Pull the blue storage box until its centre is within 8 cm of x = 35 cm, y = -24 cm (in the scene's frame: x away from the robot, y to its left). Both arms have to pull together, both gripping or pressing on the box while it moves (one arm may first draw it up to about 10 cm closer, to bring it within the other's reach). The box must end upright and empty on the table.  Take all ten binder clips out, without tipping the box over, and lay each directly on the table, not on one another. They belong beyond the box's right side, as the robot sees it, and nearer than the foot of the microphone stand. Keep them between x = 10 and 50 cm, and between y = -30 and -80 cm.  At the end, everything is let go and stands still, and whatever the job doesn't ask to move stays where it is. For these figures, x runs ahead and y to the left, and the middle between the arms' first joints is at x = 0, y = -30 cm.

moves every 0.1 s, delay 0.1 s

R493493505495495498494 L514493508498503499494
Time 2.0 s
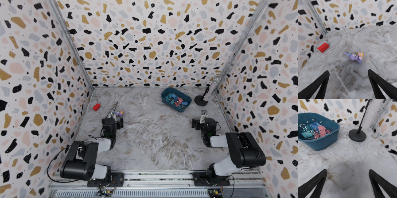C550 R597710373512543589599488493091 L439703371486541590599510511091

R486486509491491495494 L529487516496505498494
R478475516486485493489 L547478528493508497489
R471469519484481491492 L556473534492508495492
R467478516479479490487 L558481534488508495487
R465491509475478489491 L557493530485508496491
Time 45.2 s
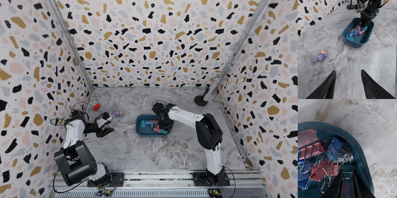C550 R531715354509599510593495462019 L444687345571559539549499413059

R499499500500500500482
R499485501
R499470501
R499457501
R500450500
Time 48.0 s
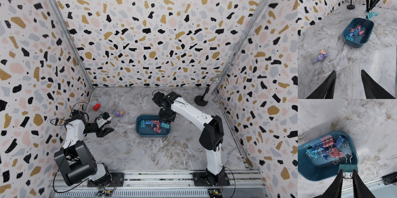C550 R531692354509599510593495462019 L444687345571559539549499413059

R561500474499509504490
R570495473501511507490
R571498472502511509490
R569504472501510509490
R567510472500509508490
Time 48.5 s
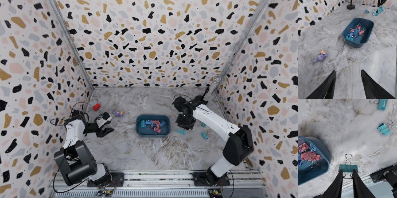C550 R560692342509599508586496449019 L444687345571559539549499413059

R567513472500508508490
R568513472500507508490
R568512472500506508490
R559521476500503508490
R549532479500500507490
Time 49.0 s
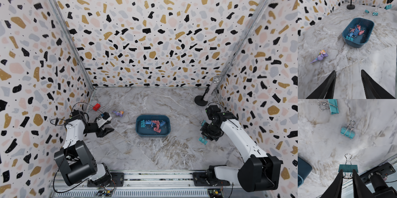C550 R592697328504600507573502432019 L444687345571559539549499413059

R525546489500495506490
R507553501501493505490
R497543510504492504490
R497533515505495503490
R498516516506498502490
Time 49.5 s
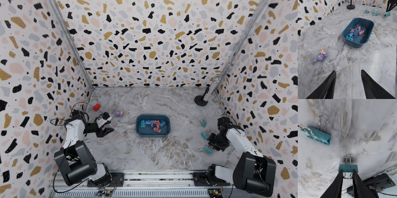C550 R602714320500600502573502432019 L444687345571559539549499413059

R497507514505499502490
R497503510503499503526
R496503506501500503526
R495503503500500504521
R495504502499500504500
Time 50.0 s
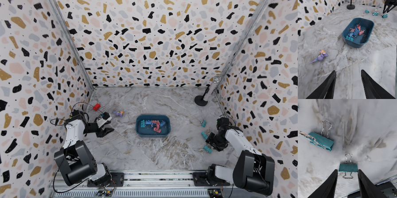C550 R603716323501600507574504433043 L444687345571559539549499413059

R495503502499500503500
R497502501
R498500501
hold
hold
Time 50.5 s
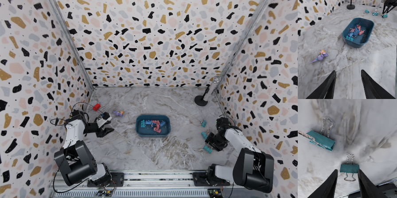C550 R602717324498600506574505433043 L444687345571559539549499413059

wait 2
R501484500
R501469499
R498456501501498500500
R494451501501495499500
R469461508499482498500
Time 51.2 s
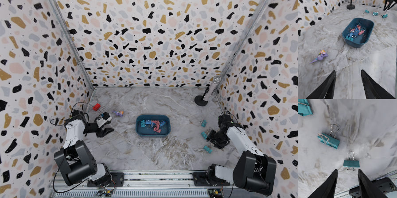C550 R602711325499600508574506433043 L444687345571559539549499413059

R447471516496469496500
R431479524496460494500
R431482530497460492500
R432485535499459491500
R433488538500458490500
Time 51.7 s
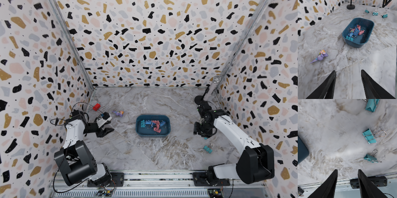C550 R577698336498600507597503476043 L444687345571559539549499413059

R432493539500456490495
R432498538501455489495
R433499537501453489495
R433500538501452489500
R444506534500457490500
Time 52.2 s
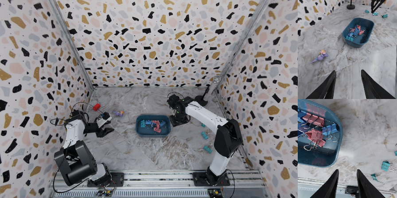C550 R548697351502600508596496528039 L444687345571559539549499413059

R455514529500462491500
R482529515499474491500
R499538508499485493500
R508538504499492495500
R507535507500496497500
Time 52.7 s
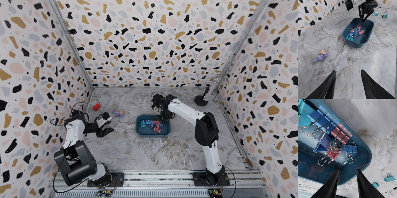C550 R530706362506599509575490566038 L444687345571559539549499413059

R505529509502498498500
R504525509
R505517508
R505512507
R506508506
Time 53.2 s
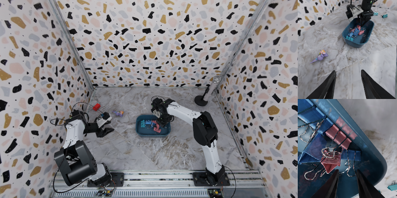C550 R530714362506599510573489568038 L444687345571559539549499413059

R507507504
R508507503
R508507502499500497500
R507506502
R505505500
